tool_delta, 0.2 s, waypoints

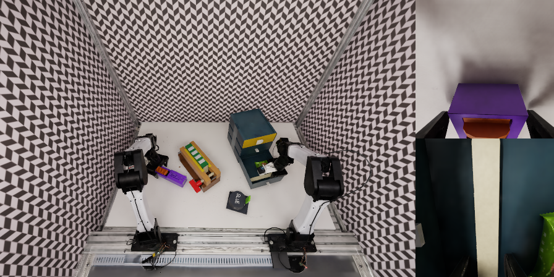R 346 878 439, -19 98 -4, -26 -1 97, 36. L -274 879 464, 15 98 -12, 45 4 89, 79. Camera 901, -1 78 62, 100 1 0

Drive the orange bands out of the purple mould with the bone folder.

R507500467492498499500 L497499488498501501501
